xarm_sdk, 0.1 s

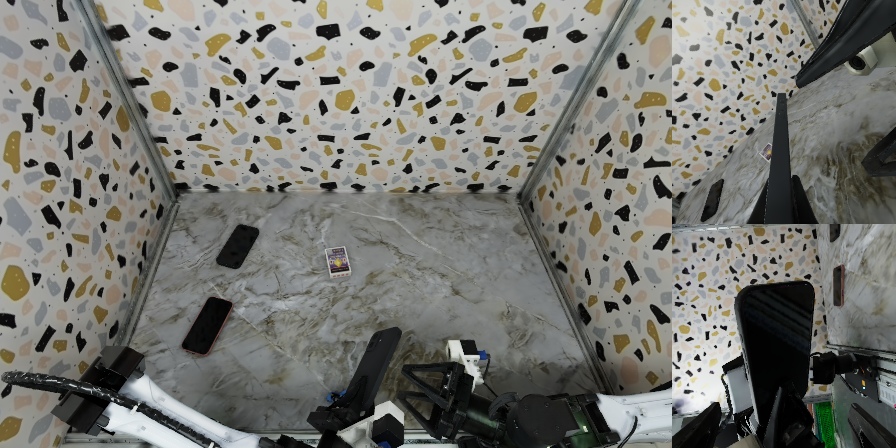R 57 -64 266, 43 90 -10, -12 -5 -99, 90. L 55 6 266, 89 -45 -8, -41 -73 -55, 9. Camera -138 62 889, 65 -1 -76, 0 -100 1
right.set_servo_cartesian([56.9, -64.0, 265.8, -95.5, 4.8, -26.3])
right.set_gripper_position(826)
left.set_servo_cartesian([55.3, 5.9, 266.4, -98.0, -56.2, -109.9])
left.set_gripper_position(82)

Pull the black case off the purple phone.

right.set_servo_cartesian([56.6, -67.9, 267.0, -91.6, 4.9, -26.9])
right.set_gripper_position(836)
left.set_servo_cartesian([52.0, 0.7, 271.5, -101.7, -67.8, -105.6])
left.set_gripper_position(0)
